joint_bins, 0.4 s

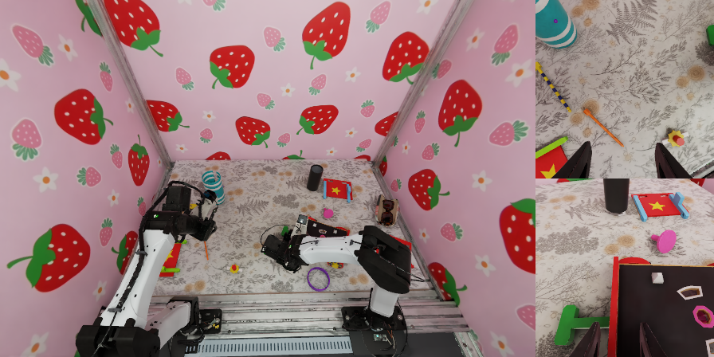R joints 64 105 60 -38 61 79, 277 -84 85, 80 -34 -49, -37 -93 4, 34. L joints -3 62 60 -59 13 24, 253 256 190, 45 -26 -86, -49 -87 0, 53. Camera -132 66 863, 67 -2 -74, -2 -100 1

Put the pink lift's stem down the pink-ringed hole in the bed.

131 129 132 119 128 136 92 128 128 128 128 128 128 140
